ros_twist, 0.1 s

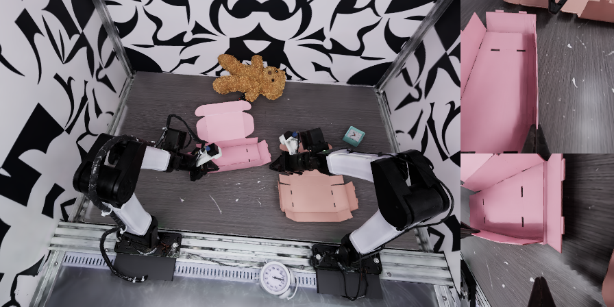R 286 -81 41, 15 69 -71, 18 -73 -66, 0. L 269 123 31, 17 -79 -59, -97 -24 4, 1. Camera -120 46 840, 49 3 -87, 8 -100 1

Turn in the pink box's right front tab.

right_twist: {linear: {x: 0.000, y: 0.000, z: 0.000}, angular: {x: 0.00, y: 0.00, z: 0.00}}
right_gripper: {position: 0.000}
left_twist: {linear: {x: 0.000, y: 0.000, z: 0.000}, angular: {x: 0.00, y: 0.00, z: 0.00}}
left_gripper: {position: 0.000}
